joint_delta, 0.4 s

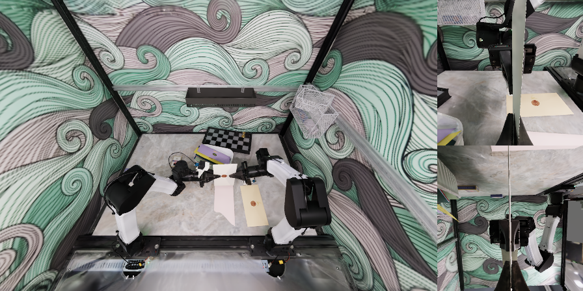R joints 3 97 59 -48 -72 98, 282 -128 166, -2 95 -31, -100 -2 3, 2. L joints -34 113 44 68 55 0, 281 -60 164, 0 -100 0, -100 0 1, 2. Camera -59 -63 801, 65 0 -76, 0 -100 0

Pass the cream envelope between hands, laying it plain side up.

R501484489522506506498 L507495495508521503539
